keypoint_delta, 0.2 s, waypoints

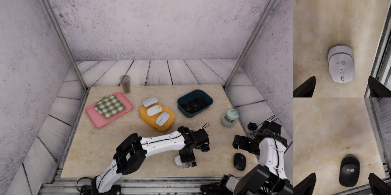R 507 777 326, 9 95 31, 94 2 -34, 85. L 202 815 290, 18 98 2, 12 0 -99, 85. Camera 885, -1 75 66, 100 1 0

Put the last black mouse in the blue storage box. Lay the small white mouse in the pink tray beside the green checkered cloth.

R499507468508503507511498490 L500500499502499495499500504
